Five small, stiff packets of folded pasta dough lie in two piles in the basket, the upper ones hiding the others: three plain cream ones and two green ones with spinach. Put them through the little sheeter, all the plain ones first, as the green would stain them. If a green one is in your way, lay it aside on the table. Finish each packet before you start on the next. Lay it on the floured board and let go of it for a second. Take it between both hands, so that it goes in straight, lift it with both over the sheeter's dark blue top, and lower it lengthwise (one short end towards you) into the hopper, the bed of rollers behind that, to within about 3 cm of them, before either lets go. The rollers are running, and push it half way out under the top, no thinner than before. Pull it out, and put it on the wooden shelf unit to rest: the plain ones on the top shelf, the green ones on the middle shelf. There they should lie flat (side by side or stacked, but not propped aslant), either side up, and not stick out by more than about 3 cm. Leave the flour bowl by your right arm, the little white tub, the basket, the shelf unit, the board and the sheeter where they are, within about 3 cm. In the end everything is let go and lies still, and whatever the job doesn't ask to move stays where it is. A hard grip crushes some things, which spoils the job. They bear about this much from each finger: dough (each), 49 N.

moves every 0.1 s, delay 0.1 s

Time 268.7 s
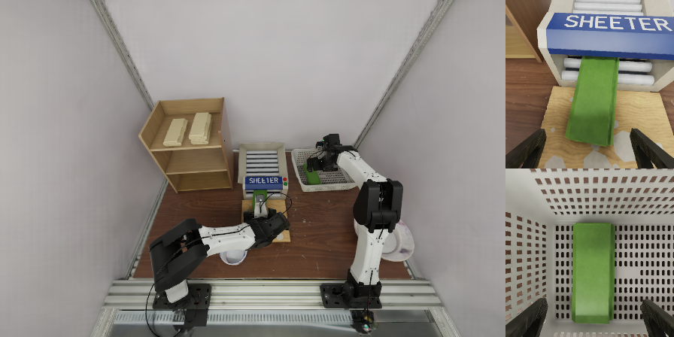C550 R583672396497590543600501506089 L505675339491557582599502510090

L501504504503501500500
L501509507507502500500
L498515509509502502500
L496522512512503504500
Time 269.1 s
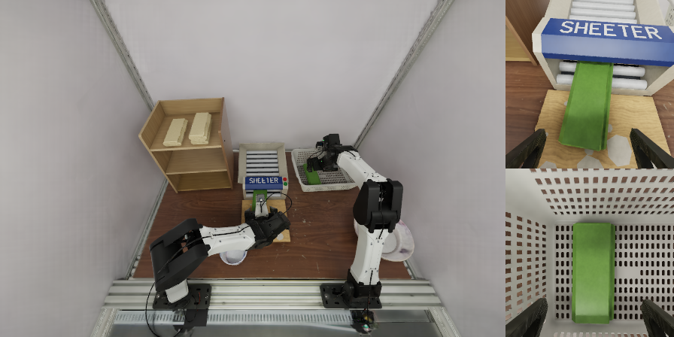C550 R583672396497590543600501506089 L507676340494553584600499508090

L497522515514503503500
L499519518513503502500
L499516520511501500500
L499511520508500499500
